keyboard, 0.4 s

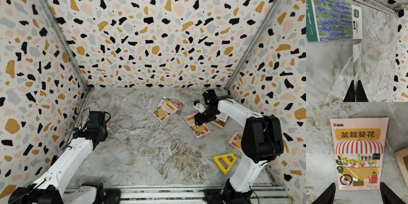R 312 722 444, -6 99 15, 93 0 37, 70. L -279 664 361, -28 77 58, 1 -60 80, 5. Camera 795, 1 77 64, 100 -1 0

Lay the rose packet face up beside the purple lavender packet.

L> f39 s14 z15
